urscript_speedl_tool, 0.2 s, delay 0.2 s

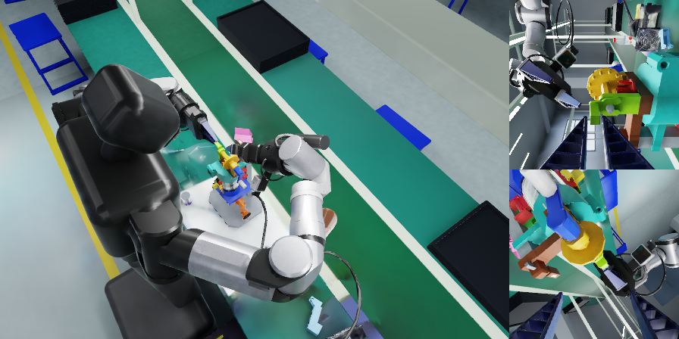R -50 817 585, -60 64 48, -80 -54 -26, 69. L -127 867 656, 59 -1 -81, 0 100 -1, 17. Camera 1228, 0 84 53, 100 0 0

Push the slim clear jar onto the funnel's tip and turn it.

speedl(in_tool([0.145, -0.044, 0.017, 0.06, 0.11, -0.19]), a=5) # right
rq_move(106) # right
speedl(in_tool([-0.001, 0.000, -0.058, 0.00, -0.01, -0.01]), a=5) # left
rq_move(205) # left
